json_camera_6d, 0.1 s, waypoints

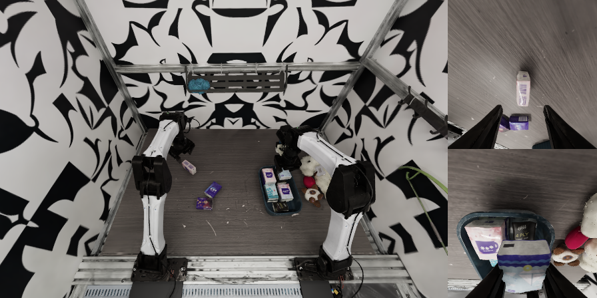R 278 104 812, 2 65 76, 99 -10 6, 42. L -198 39 861, 1 63 78, 63 -61 49, 61. Camera 801, 0 -63 -78
{"right": {"position": [0.278, 0.104, 0.812], "rotation": [-0.113, -0.757, 0.644, 0.993, -0.096, 0.062], "gripper": 0.042}, "left": {"position": [-0.198, 0.039, 0.861], "rotation": [-0.780, -0.479, 0.401, 0.625, -0.610, 0.487], "gripper": 0.061}}

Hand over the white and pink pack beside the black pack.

{"right": {"position": [0.281, 0.099, 0.810], "rotation": [-0.092, -0.775, 0.626, 0.996, -0.074, 0.054], "gripper": 0.031}, "left": {"position": [-0.199, 0.040, 0.861], "rotation": [-0.776, -0.488, 0.400, 0.631, -0.606, 0.484], "gripper": 0.061}}
